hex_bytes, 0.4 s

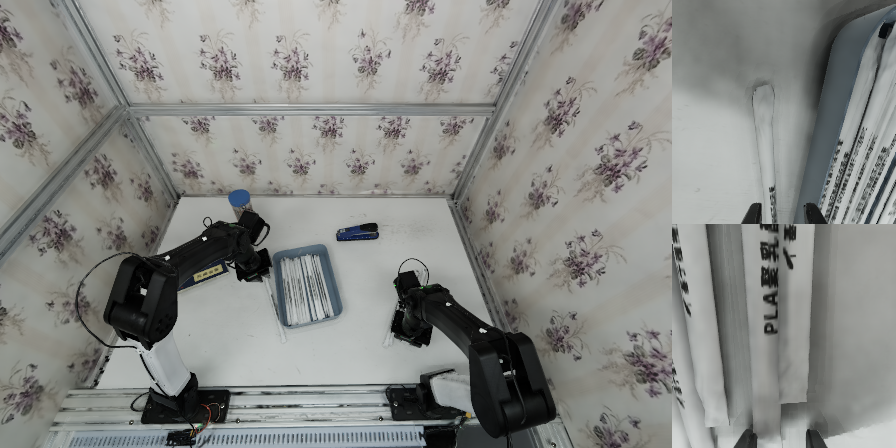R 212 848 289, 1 100 -3, 92 -2 -38, 22. L -209 796 457, 22 97 8, 90 -23 36, 19. Camera 861, 1 76 65, 100 -1 0

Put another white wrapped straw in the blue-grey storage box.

80A7F67B58057F1806ECA8047A09888107FE7F3C6F
